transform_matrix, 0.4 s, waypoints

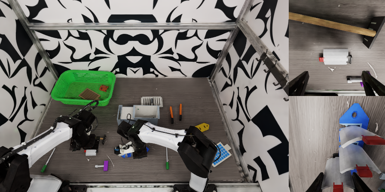R 174 -41 55, -1 0 -100, 98 18 -1, 44. L 198 219 60, -1 -1 -100, 2 -100 1, 87. Camera -108 -57 884, 62 -1 -79, -1 -100 1
right matrix: -0.176 0.984 -0.010 0.174 0.984 0.176 -0.005 -0.041 -0.003 -0.010 -1.000 0.055; gripper: 0.044
left matrix: 1.000 0.024 -0.009 0.198 0.023 -1.000 -0.011 0.219 -0.010 0.011 -1.000 0.060; gripper: 0.087

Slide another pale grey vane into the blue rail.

right matrix: -0.176 0.984 0.003 0.178 0.984 0.176 -0.014 -0.042 -0.015 0.001 -1.000 0.054; gripper: 0.084
left matrix: 1.000 0.024 -0.009 0.198 0.023 -1.000 -0.011 0.219 -0.009 0.011 -1.000 0.060; gripper: 0.088
